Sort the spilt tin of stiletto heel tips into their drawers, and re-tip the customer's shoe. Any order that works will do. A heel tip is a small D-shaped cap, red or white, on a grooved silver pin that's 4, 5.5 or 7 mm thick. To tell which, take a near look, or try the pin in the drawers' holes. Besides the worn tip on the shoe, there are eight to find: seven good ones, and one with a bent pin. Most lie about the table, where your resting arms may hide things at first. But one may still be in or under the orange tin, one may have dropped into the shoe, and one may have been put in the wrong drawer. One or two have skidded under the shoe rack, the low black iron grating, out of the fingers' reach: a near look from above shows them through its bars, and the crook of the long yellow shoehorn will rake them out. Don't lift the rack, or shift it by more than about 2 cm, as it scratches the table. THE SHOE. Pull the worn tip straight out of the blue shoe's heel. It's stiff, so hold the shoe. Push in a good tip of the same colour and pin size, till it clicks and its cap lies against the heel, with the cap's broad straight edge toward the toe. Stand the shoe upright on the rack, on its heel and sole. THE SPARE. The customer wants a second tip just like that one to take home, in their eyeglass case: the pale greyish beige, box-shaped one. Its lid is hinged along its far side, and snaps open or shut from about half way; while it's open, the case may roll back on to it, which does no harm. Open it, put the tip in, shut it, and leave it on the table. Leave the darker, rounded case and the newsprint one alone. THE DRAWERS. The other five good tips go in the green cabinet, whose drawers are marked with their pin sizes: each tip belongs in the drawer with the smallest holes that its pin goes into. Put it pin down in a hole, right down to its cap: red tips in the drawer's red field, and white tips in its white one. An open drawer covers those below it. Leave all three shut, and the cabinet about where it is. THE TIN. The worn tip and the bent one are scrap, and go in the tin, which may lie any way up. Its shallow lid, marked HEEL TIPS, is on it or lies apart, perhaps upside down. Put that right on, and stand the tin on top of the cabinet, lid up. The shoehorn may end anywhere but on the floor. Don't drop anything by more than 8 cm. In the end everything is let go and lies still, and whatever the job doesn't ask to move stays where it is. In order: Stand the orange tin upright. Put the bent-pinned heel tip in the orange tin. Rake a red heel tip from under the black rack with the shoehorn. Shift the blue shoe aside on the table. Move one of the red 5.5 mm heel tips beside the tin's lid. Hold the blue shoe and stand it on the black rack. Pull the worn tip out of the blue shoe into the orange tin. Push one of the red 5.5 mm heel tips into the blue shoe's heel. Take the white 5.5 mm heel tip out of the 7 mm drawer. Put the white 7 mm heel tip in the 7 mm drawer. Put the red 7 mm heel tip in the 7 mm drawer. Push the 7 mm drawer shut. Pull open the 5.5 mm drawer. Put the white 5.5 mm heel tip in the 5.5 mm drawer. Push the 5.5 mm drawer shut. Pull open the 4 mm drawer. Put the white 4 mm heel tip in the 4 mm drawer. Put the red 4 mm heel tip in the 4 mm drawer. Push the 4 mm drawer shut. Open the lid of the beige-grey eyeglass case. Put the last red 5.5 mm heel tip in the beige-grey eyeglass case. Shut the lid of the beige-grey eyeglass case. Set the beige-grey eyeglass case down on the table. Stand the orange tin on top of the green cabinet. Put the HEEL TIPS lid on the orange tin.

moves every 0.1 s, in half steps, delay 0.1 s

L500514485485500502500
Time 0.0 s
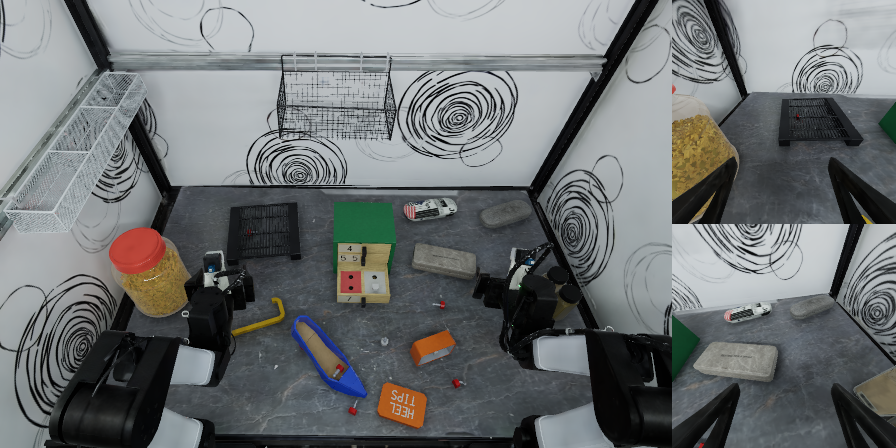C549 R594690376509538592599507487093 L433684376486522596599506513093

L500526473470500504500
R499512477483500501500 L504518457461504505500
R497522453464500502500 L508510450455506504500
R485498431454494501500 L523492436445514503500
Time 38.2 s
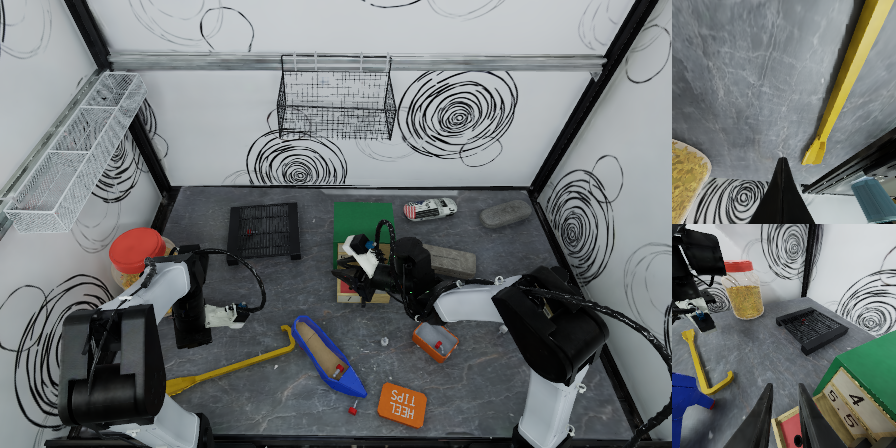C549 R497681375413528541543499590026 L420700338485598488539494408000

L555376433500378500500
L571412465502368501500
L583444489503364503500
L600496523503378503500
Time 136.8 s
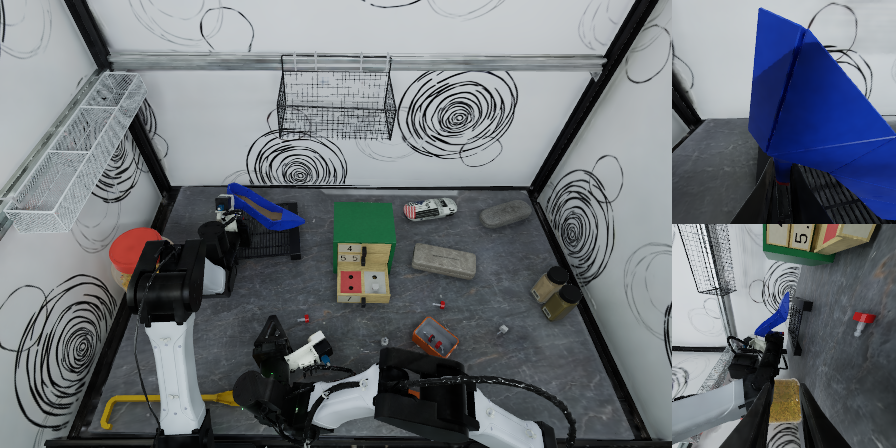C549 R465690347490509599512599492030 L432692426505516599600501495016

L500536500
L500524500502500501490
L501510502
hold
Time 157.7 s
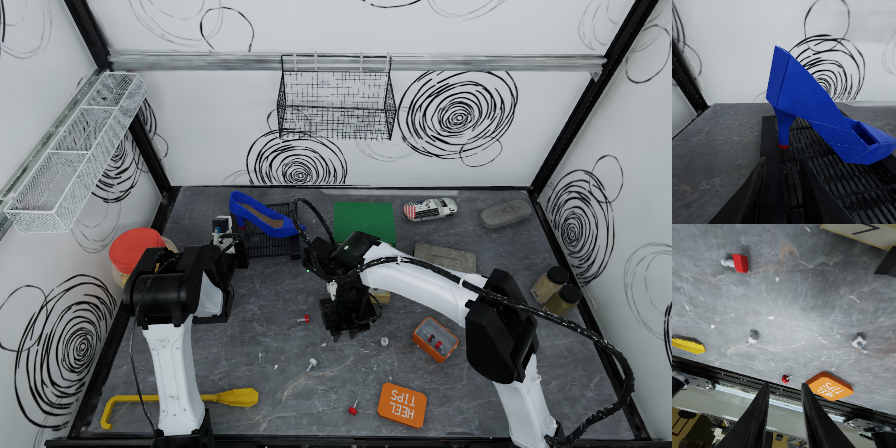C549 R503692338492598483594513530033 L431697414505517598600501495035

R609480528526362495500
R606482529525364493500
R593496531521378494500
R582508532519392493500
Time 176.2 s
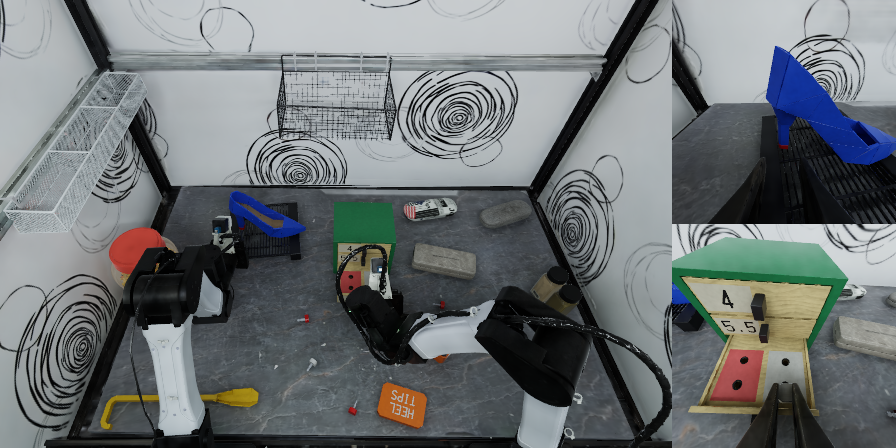C549 R522697373503546589600495499015 L431697414505517598600501495035

R500480513510506509490
R501480511510506509490
R501482511508506509490
R500486506507504506490
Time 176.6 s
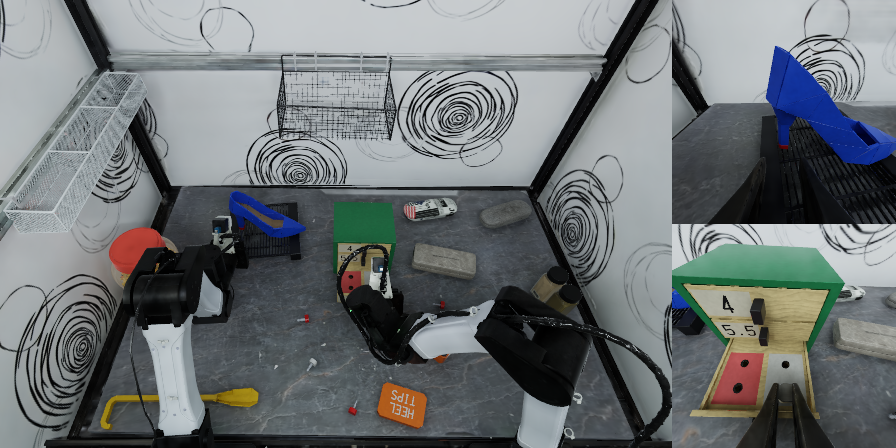C549 R522696374503545589600496498015 L431697414505517598600501495035

R501490504
R499494502
hold
hold
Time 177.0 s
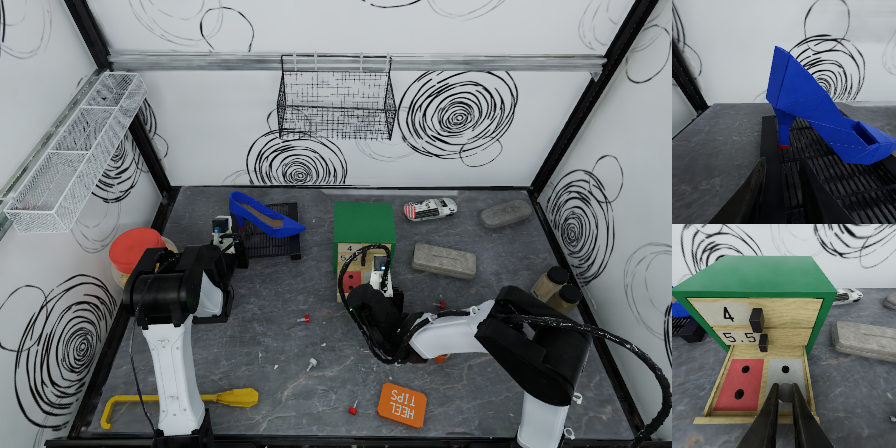C549 R522695375504542590600499497015 L431697414505517598600501495035

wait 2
R499502502
R498506506501500502490
R500510506
R501516504500500500490
R502514501
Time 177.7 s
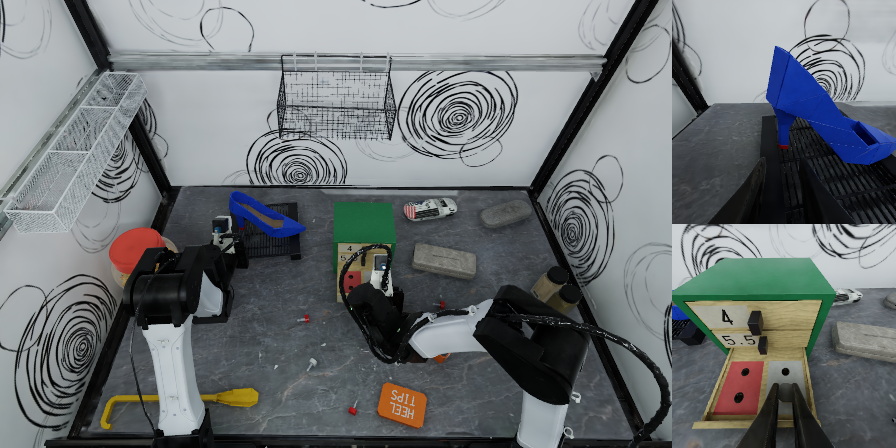C549 R522695376504542591600500496015 L431697414505517598600501495035

R500510500
R500506500
R500506500
R498508499
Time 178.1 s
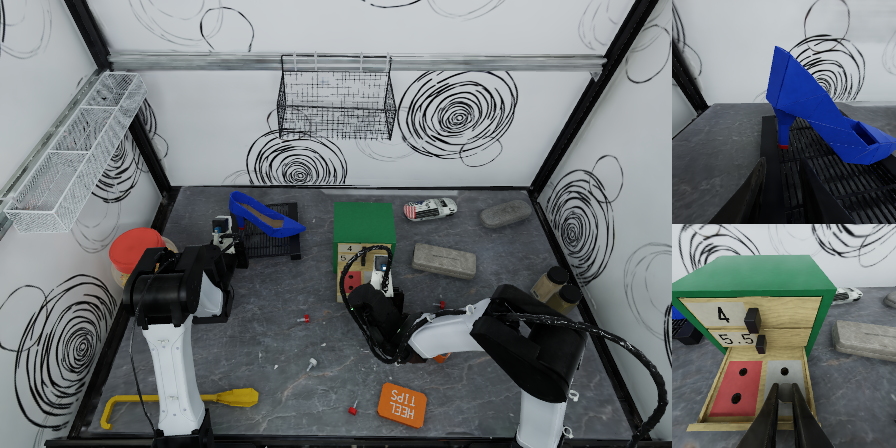C549 R522696376504542591600500496015 L431697414505517598600501495035

R498510499
R498510499
R498510499
R498508499
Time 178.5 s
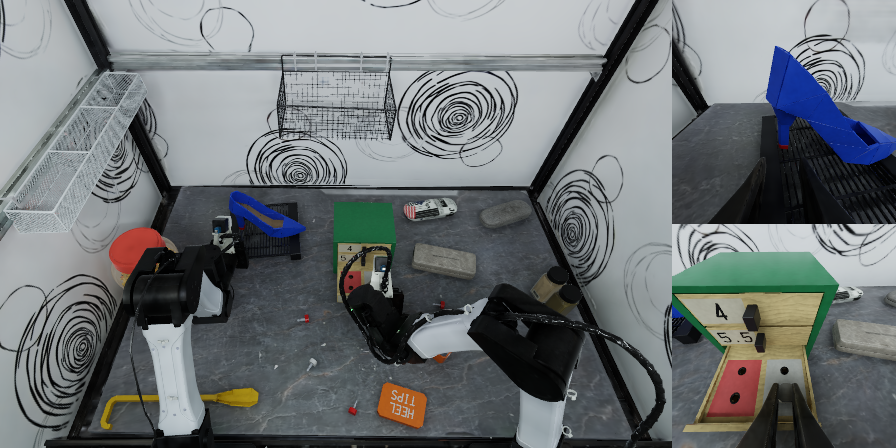C549 R522697376504542591600500496015 L431697414505517598600501495035

R496508499499498502490
R498514499
R498518499498498499490
R498518499
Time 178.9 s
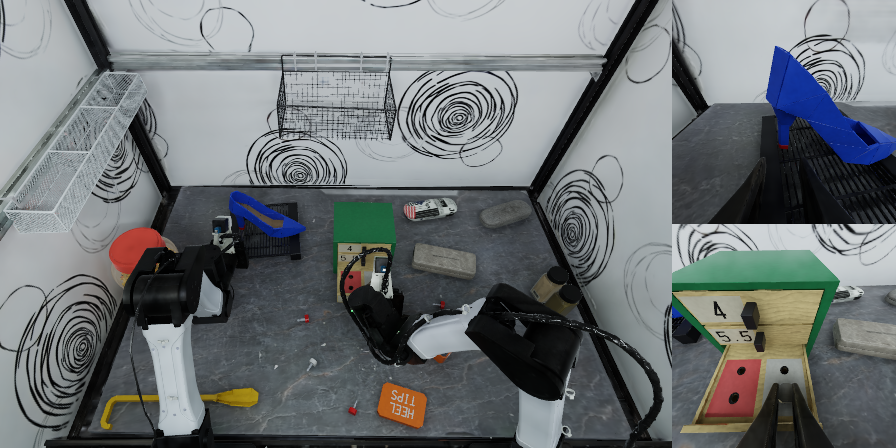C549 R522698376504541591600500495015 L431697414505517598600501495035

R497516497
R495510496
R494504498
R494504498
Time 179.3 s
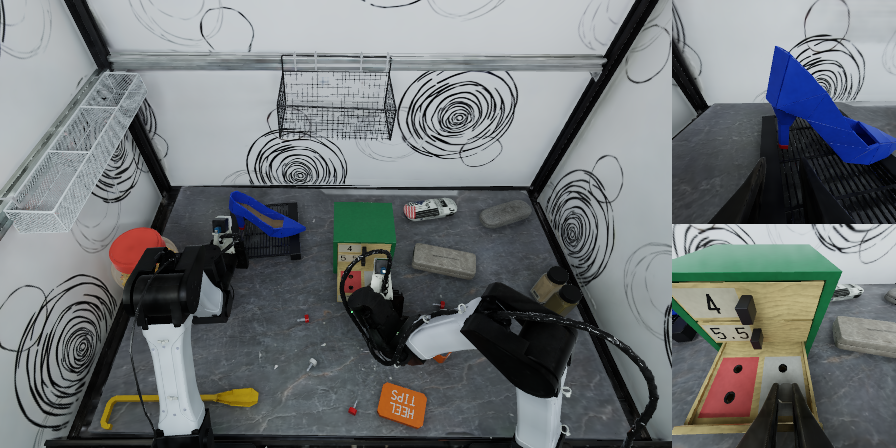C549 R523699376505542591600499495015 L431697414505517598600501495035

R495504496
R497504497
R497504497
R496504499
R496504499
R496504499
R496502499
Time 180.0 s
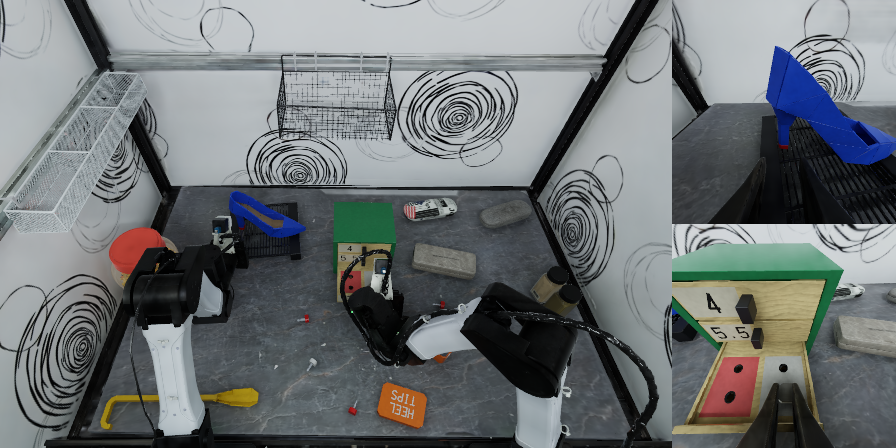C549 R523699376504542591600500495015 L431697414505517598600501495035

R498502499
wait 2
R500500500500500500514
R500500500500500500513
R500500500500500500511
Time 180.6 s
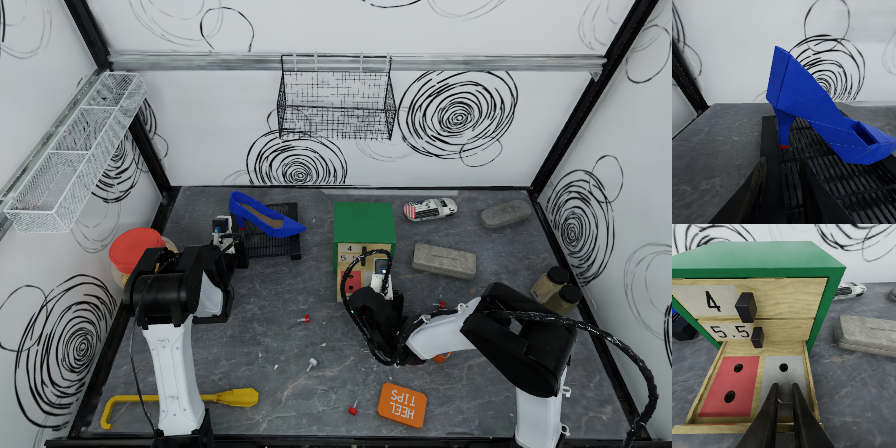C549 R522700376503543590600500496021 L431697414505517598600501495035

hold
R504498501
R504498501
R504498501 L510518467481504507500
R504498501 L520534433463510512500
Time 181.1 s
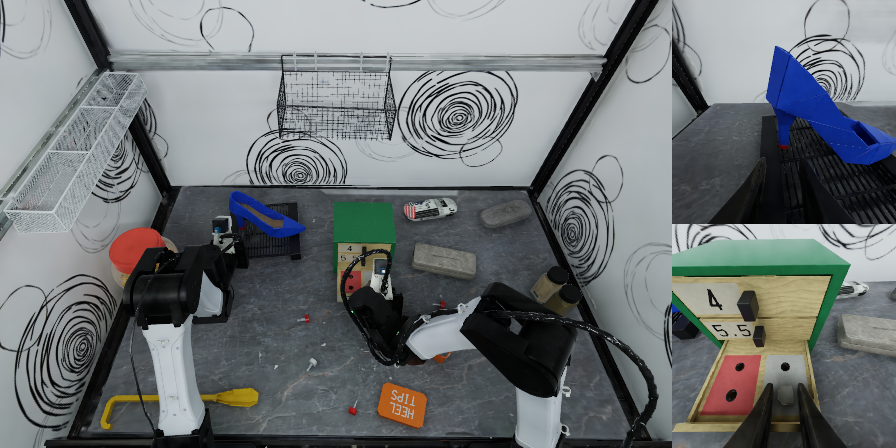C549 R522700376503543590600500497026 L431698413505517598600501495035

R514490479494504492500 L534542391441518524500
R524482459486504485500 L544538373428528533500
R556472437472510483508 L560528361421540541500
R581460424463516485508 L565532350414548546500
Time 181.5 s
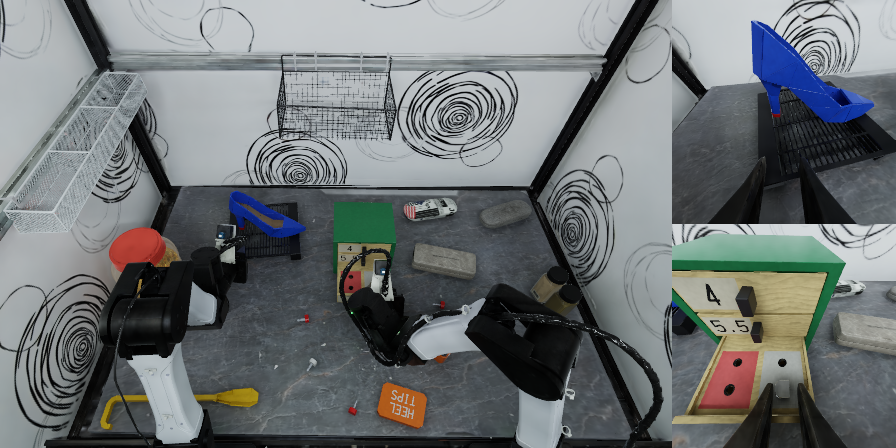C549 R523700373505546588600496496028 L434697400508539592599510488035

R615458419452528494500 L565534348413552549500
R638470413440536499500 L562534352411556553500
R647484418433542507500 L557518369418558553500
R643488423431546515500 L550504379423558555500
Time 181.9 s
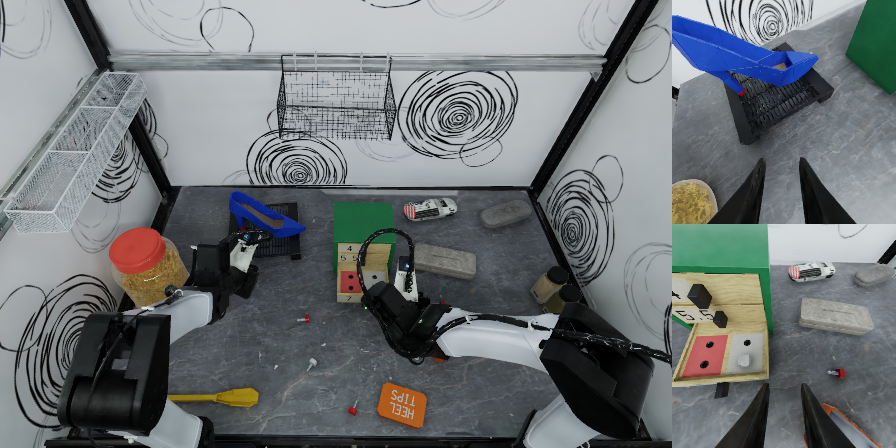C549 R542691363518566573598492483033 L447692382516571568586524455035

R634494427433548524500 L547502382428560554500
R623494430435548531500 L545500384430562554500
R617498436439548538500 L543502388430566554500
R611498441444550542500 L542508393430566554500
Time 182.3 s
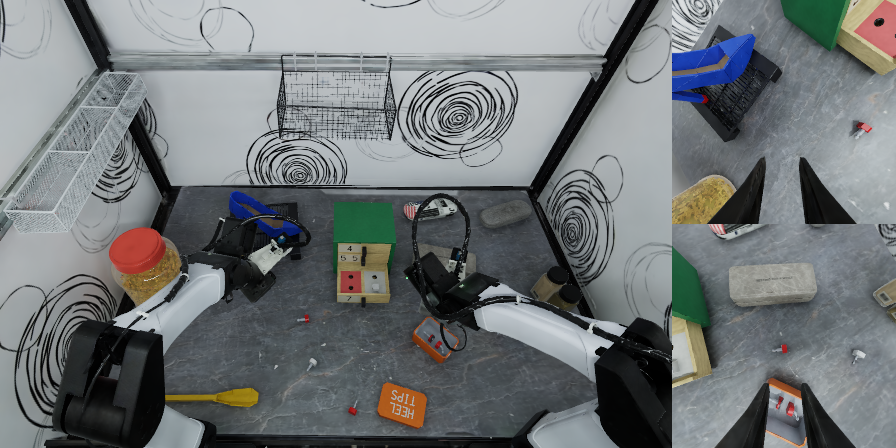C549 R562691357526585547592494460033 L457688373514587546564527428035

R608502451451552546500 L543518398430568554500
R604504460457552548500 L543518402432568553500
R597514474466548544500 L550526423440564547500
R590526485472544538500 L553530441448558541500
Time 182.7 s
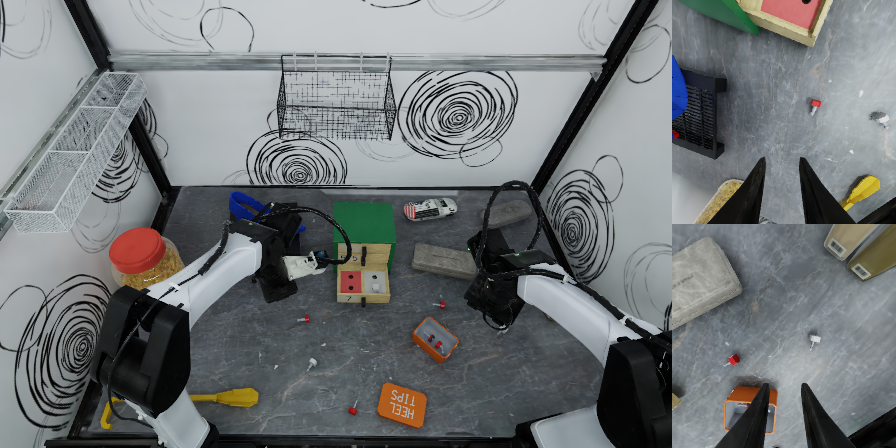C549 R584692353518597519573500432033 L469688364504598519529517406035

R561538485480530525500 L543544460460540530500
R539538487485520516500 L534550477471526521500
R512520493493508508500 L510536480481512513500
R501508496498502508500 L497518482486506511500
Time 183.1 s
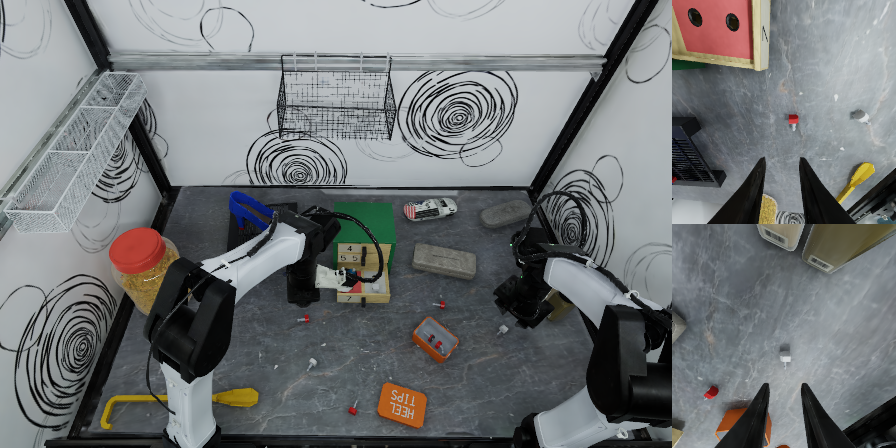C549 R597699351510599505558499419033 L479694362494600504508505400035

R497500495 L492504483490504507500
R496498493 L492502483490504507500
R495498490 L492502483490504505500
R495498490 L492502483490504507500
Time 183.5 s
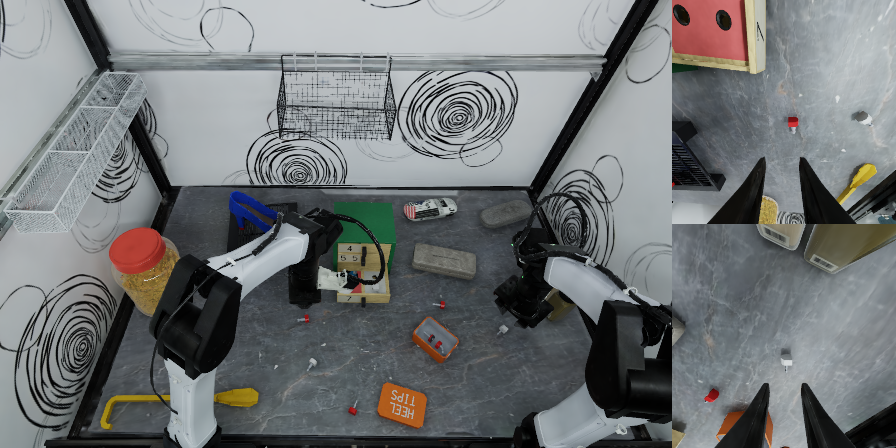C549 R597700351508600505558500418033 L479695362493600504507504400035

R496498491 L492504483490502505500
R498496493 L494504486492502506500
R498496493 L497504489495500503500
R499496496 L500502494
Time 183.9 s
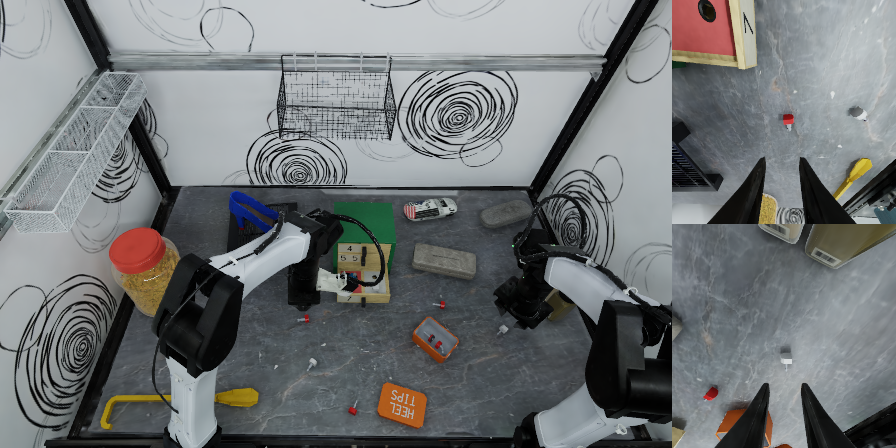C549 R597700351507600505558500418033 L478696360491600500506501400035

R499494496
R501496498
hold
hold
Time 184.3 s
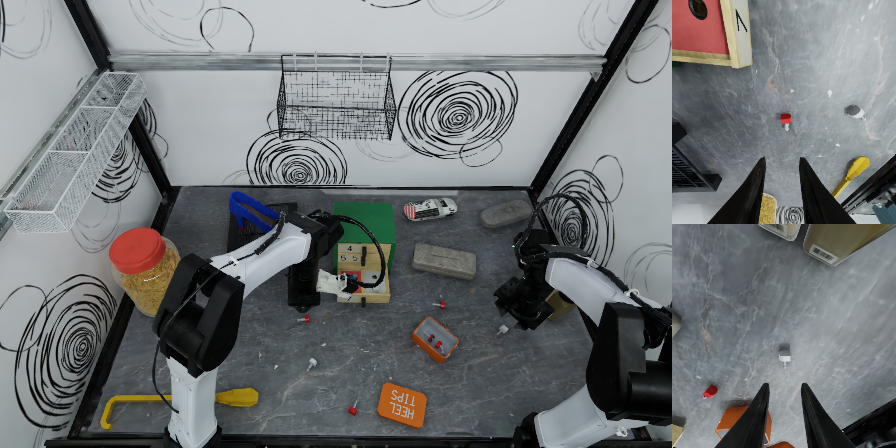C549 R596700350506600504558500418033 L478696360491600499506500400035

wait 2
L495518503501502517500
L493534504505504533500
L501552502504506537500
L508556500503506532500
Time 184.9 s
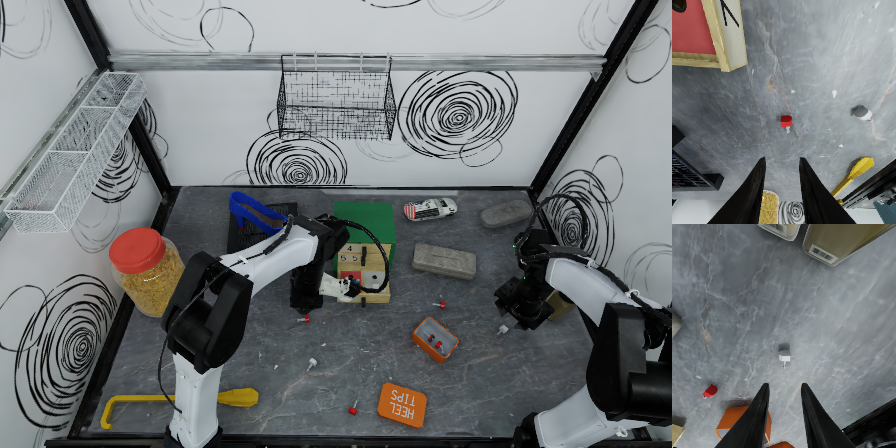C549 R596700350506600504558500418033 L479699360483598500503500400035

L511550505505502518500
L511546512507498506500
L509538511506496500500
L505536506
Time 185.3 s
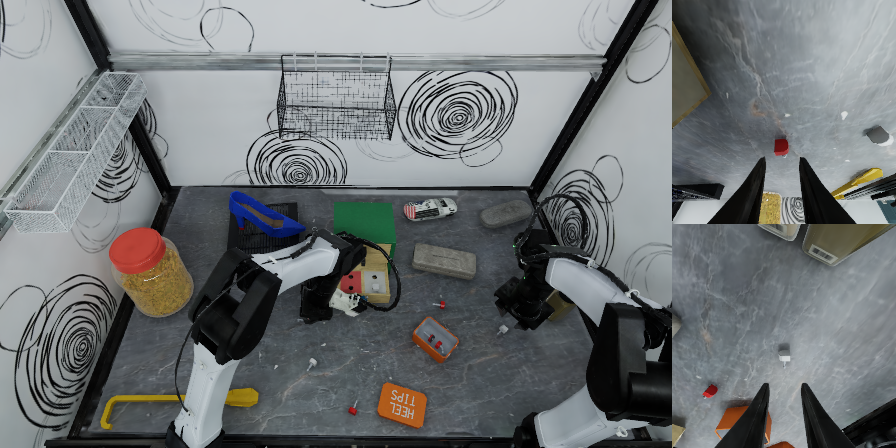C549 R596700350506600504558500418033 L481708359474597500499499400035

L497534497499498504500
L493530490496498505500
L492522491
L494514492
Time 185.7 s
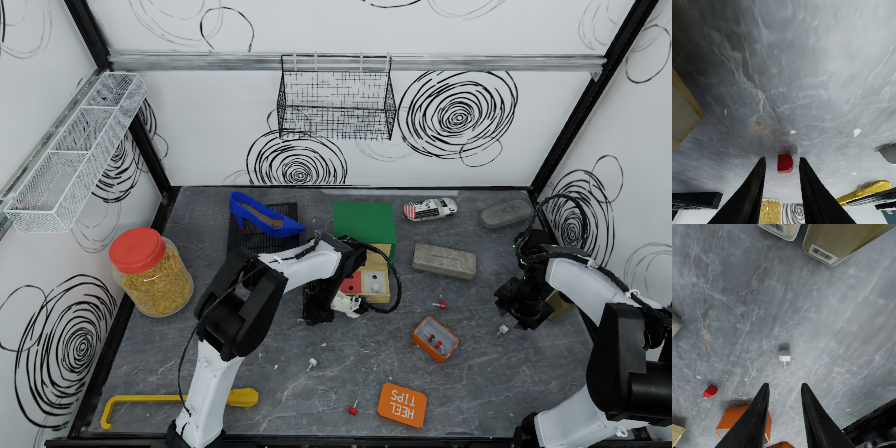C549 R597700350506600504558500418033 L482712359474596500500499400035

L493508494
L493508494
L492508493
L493508494
L493508494
L495506496
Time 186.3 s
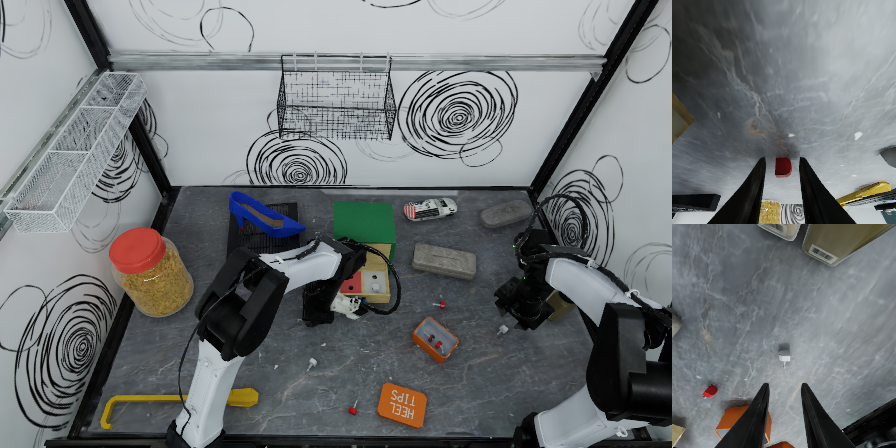C549 R597700350506600504558500418033 L482713359473596499500499400035

L497504497
L498502499
hold
hold
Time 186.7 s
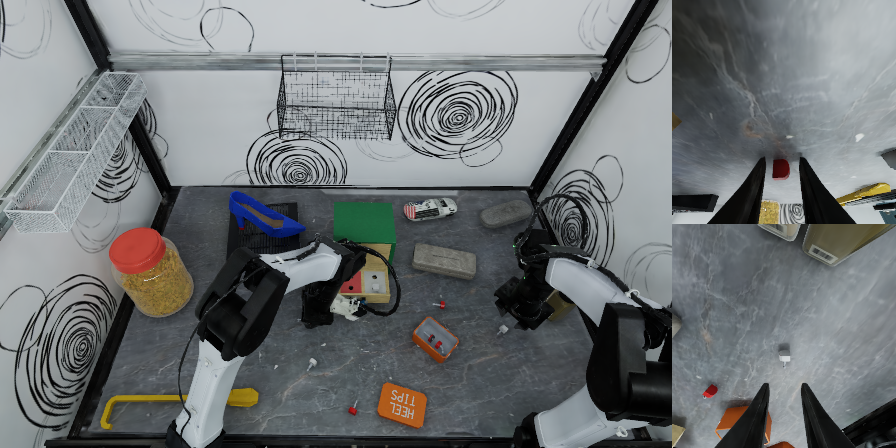C549 R597700350506600505558500418033 L481713358473596499501499400035

L500500500500500500465
L500500500500500500465
L500500500500500500486
L500500500500500500486
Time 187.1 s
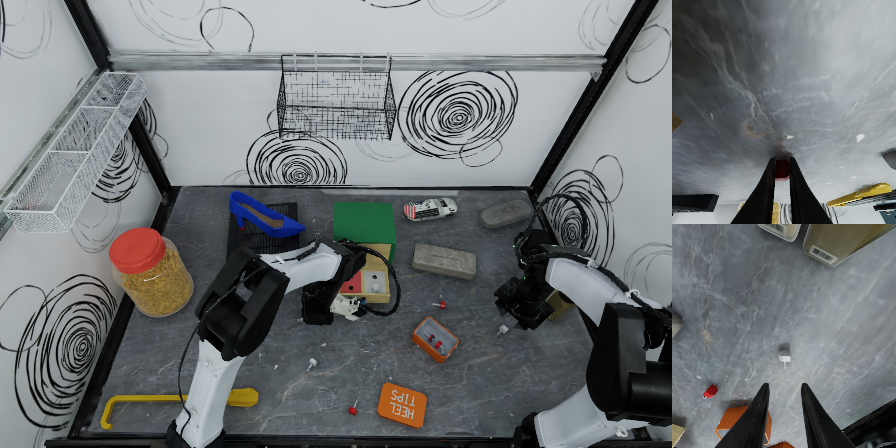C549 R597700350506600505558500418033 L481714359472596499501499400015

L500500500500500500486
L495472496501498502490
L490446493503494505490
L490414493523482499490
L498384501549470489490
L516368517576458474490
L534372535594448463490
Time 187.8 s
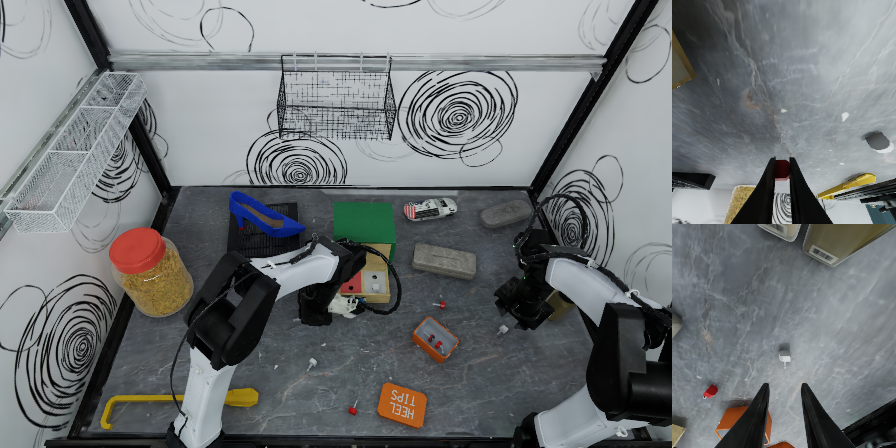C549 R597700350506600505558500418033 L480702356473596510511514402015

L546396549598442452490
L550414556595440445490
L554420564592438435490
L559416569592438427490
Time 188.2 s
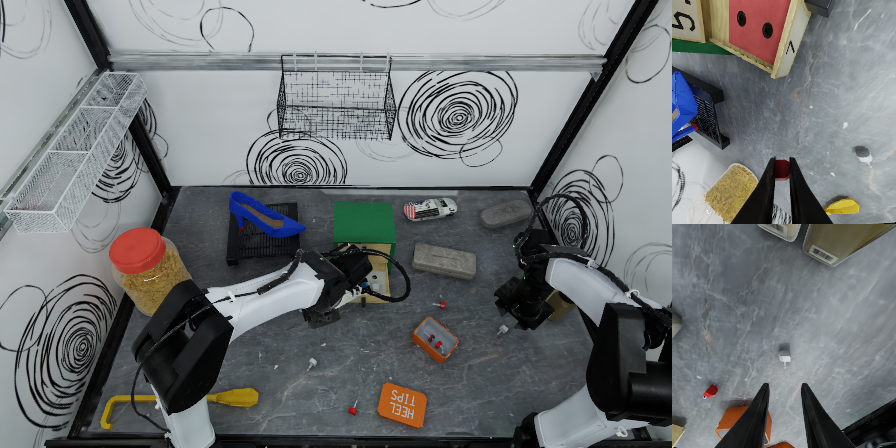C549 R597700350506600505558500418033 L484693358482590540535544417015

L563412575591440418490
L564408573589442409490
L563410571584444406490
L561410568579448400490
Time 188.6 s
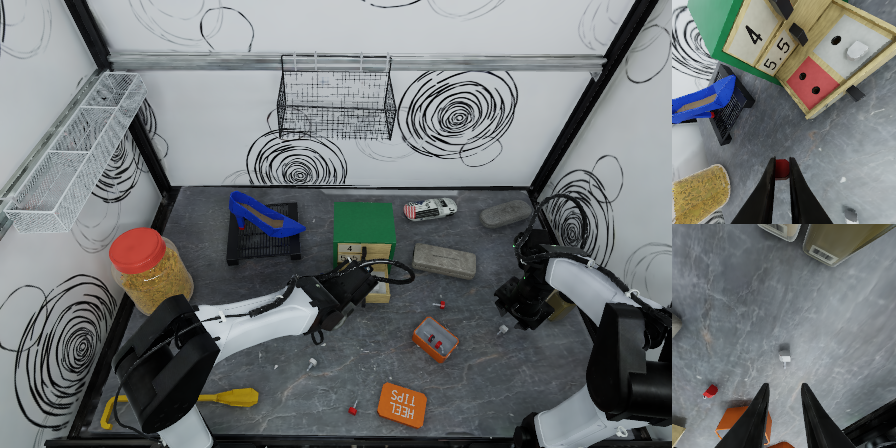C549 R597700350506600505558500418033 L492688364494571570571552453015

L558416565572452402490
L553422561566456405490
L550438556557462413490
L544456550551468419490
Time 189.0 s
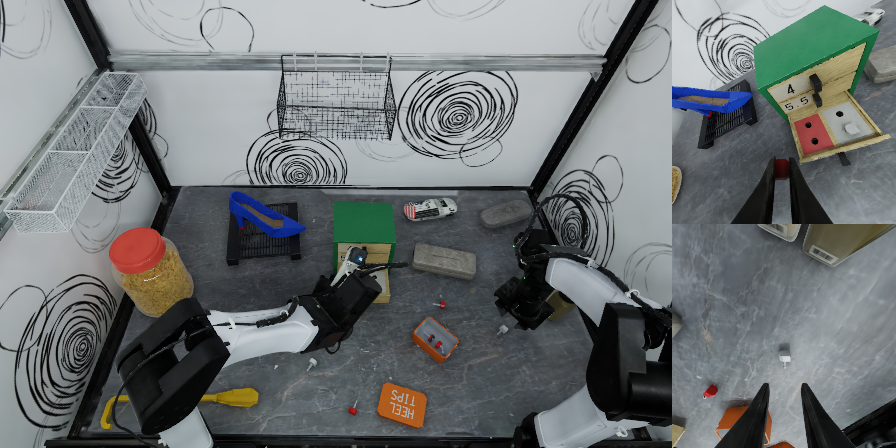C549 R597700350506600505558500418033 L498685370501552585592532479015

L539472545544474429490
L536480542538478436490
L529490536529482450490
L523500530523488465490
